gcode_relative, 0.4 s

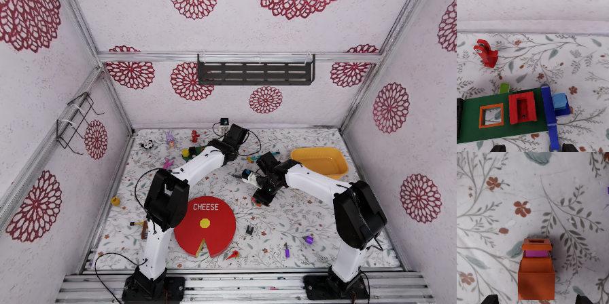R 316 -80 64, 14 21 -97, 83 -55 0, 54. L 510 83 163, 77 19 -61, 14 -98 -13, 38. Camera -129 61 885, 64 -1 -77, -1 -100 0

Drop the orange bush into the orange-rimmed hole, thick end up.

T1 G91 G1 X2.4 Y2.9 Z-14.2 A0.0 B0.0 C0.0 S54.0
T2 G91 G1 X0.0 Y0.0 Z0.0 A0.0 B0.0 C0.0 S39.1
